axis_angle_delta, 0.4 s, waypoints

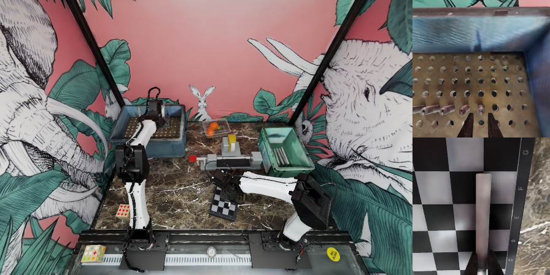R 176 -80 53, 12 -6 -99, -29 -96 2, 10. L 594 297 165, 70 1 -71, 1 -100 -1, 17. Camera -120 43 879, 64 0 -77, 0 -100 0

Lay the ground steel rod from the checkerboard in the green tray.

right position: 1.7 -1.6 7.5; rotation: 0.52 0.34 0.78 1.7; gripper: 0.0
left rotation: -0.15 -0.66 0.74 0.1; gripper: 1.8
